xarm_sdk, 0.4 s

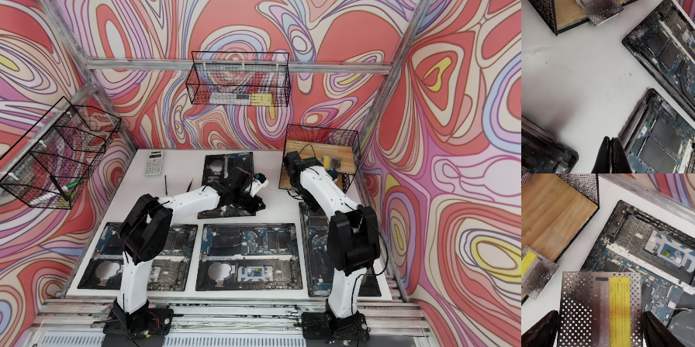R 386 -270 138, 23 -46 -86, -89 -46 2, 78. L 385 -73 74, 18 -68 -71, -69 -60 40, 0. Camera -85 -71 846, 64 1 -77, 2 -100 1
right.set_servo_cartesian([385.7, -269.9, 137.8, 179.0, -31.0, -62.1])
right.set_gripper_position(705)
left.set_servo_cartesian([384.5, -73.2, 74.0, 151.0, -35.2, -31.3])
left.set_gripper_position(0)

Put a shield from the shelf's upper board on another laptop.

right.set_servo_cartesian([370.9, -288.0, 95.2, 180.6, -33.5, -83.6])
right.set_gripper_position(617)
left.set_servo_cartesian([346.8, -104.0, 83.4, 141.7, -31.2, -10.9])
